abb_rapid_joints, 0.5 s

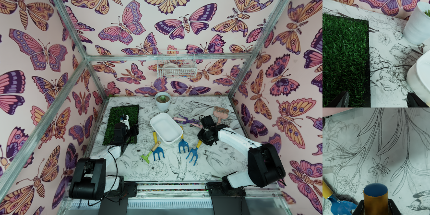R joints 19 84 49 -39 1 56, 280 -211 68, 26 8 -96, -58 -78 -23, 24. L joints -4 76 25 21 6 -14, 365 258 116, 86 -18 -49, -4 -96 28, 67. Camera -121 56 905, 63 1 -77, -1 -100 -1
T_ROB_R: MoveAbsJ [18.8,84.1,49.1,-38.9,0.9,56.4], vmax, fine, tool0;
T_ROB_R: g_MoveTo 24.0;
T_ROB_L: MoveAbsJ [-3.9,75.6,25.1,21.1,6.4,-14.4], vmax, fine, tool0;
T_ROB_L: g_MoveTo 66.8;

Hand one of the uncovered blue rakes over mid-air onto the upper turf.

T_ROB_R: MoveAbsJ [16.3,79.8,47.1,-26.4,-19.6,53.8], vmax, fine, tool0;
T_ROB_R: g_MoveTo 0.0;
T_ROB_L: MoveAbsJ [-7.9,73.0,31.5,8.5,24.6,-30.0], vmax, fine, tool0;
T_ROB_L: g_MoveTo 66.1;
